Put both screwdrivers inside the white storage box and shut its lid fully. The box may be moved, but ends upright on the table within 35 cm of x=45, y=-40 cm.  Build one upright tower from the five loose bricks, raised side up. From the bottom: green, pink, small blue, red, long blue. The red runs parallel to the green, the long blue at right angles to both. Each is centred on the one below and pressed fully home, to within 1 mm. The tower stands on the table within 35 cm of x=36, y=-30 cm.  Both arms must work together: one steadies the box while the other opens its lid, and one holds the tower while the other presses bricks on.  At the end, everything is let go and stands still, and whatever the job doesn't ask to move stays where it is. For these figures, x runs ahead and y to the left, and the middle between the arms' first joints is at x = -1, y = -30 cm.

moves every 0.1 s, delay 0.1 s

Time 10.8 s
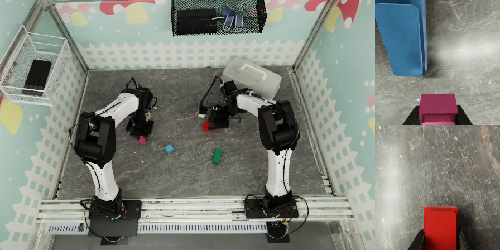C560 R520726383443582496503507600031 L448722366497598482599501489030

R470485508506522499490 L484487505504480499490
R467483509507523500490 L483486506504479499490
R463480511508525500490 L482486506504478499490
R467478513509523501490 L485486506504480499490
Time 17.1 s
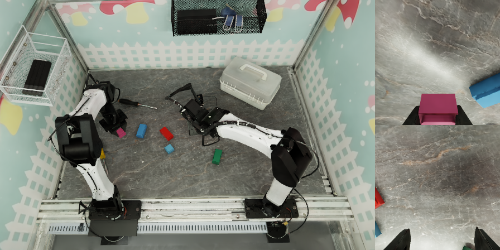C560 R515702370499585553600496509064 L424718372509599488576501564031

R529497482504521503500
R528499482504519503500
R525504480504518503506
R522509479505517503506
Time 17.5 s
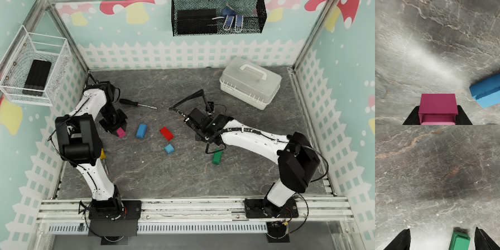C560 R523705364508585553600495492066 L424718372509599488576501564031

R522514476505516503500
R515506485505512503500
R510507488506511504500
R506511488507510505500
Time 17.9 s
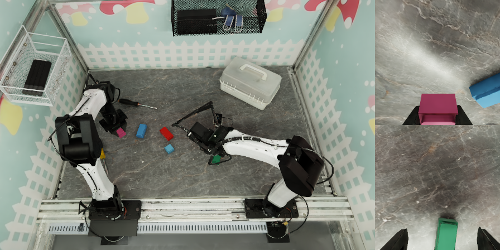C560 R529713357516585551598494480069 L424718372509599488576501564031

R507519482506509504500
R504513487506507504500
R501510494506507505500
R499509498507506505500
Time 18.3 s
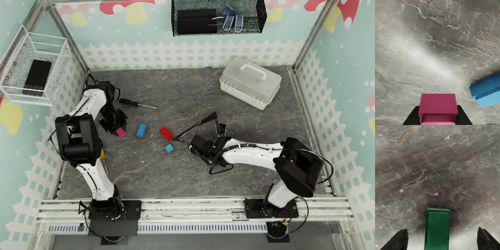C560 R532721350519584551596494474069 L424718372509599488576501564031

R500512498505505504500
R500512498504504502500
R499509500504503502500
R498506501504502502500
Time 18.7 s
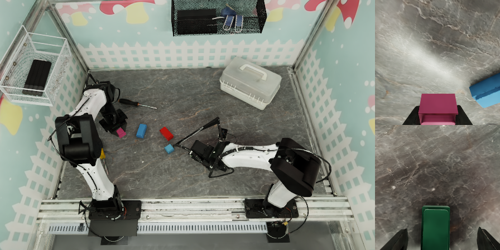C560 R532726348519584551595496471069 L424718372509599488576501564031

R499505502504501501500
R499505503504501501500
R499505503503501500500
R499505503503501500500
